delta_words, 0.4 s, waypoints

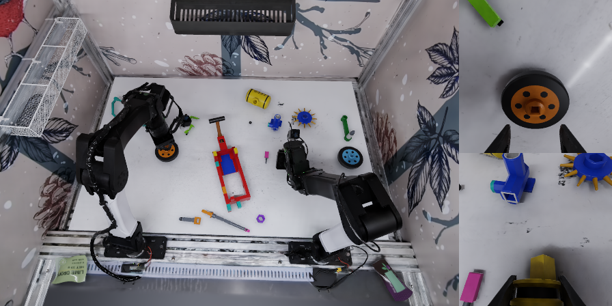R 209 877 448, 1 66 75, 100 4 -4, 41. L -247 833 467, 0 100 1, 49 1 -87, 46. Camera 908, -1 89 45, 100 1 0

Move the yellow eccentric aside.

R right 9 up 6 away 24 tipaway 10 tipright 2 close 41 L right 0 open 1
